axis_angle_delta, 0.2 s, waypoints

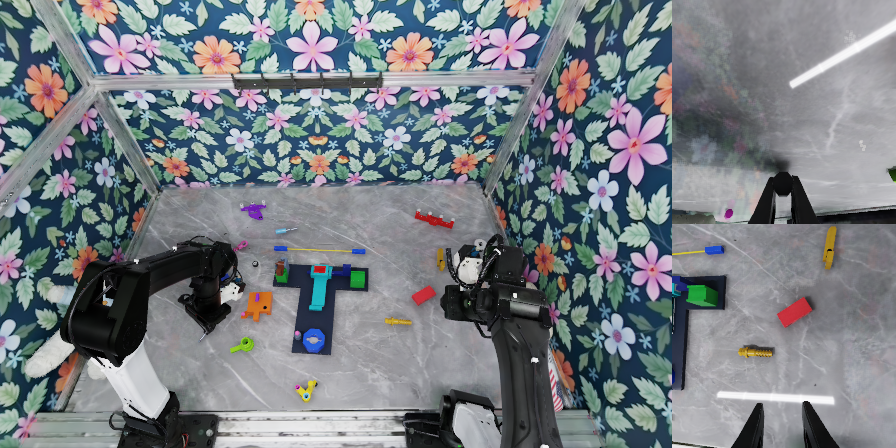R 218 -306 181, 46 18 -87, 0 -98 -20, 27. L 233 270 21, -26 18 -95, -58 -82 0, 12. Camera -119 -67 883, 62 1 -78, 0 -100 -1

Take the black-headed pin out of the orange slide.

right position: 0.0 0.0 0.0; rotation: -0.03 -0.99 0.14 0.1; gripper: 2.7
left gripper: 0.0
